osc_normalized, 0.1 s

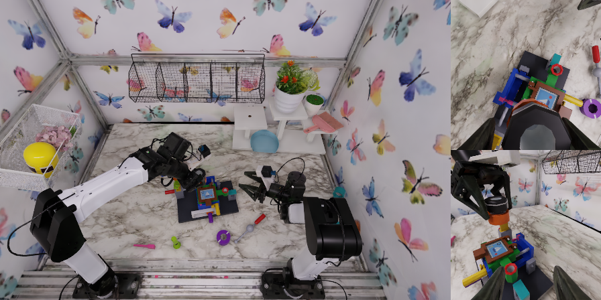R 316 -155 170, 41 91 -5, 91 -41 0, 52. L 317 22 191, 31 -46 -83, -81 -58 1, 72. Camera -125 -75 881, 63 -1 -77, 0 -100 1

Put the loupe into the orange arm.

[0.000, 0.000, 0.000, 0.000, 0.000, 0.000, -0.08, -0.032, 0.017, -0.017, 0.011, 0.009, 0.182, -0.51]
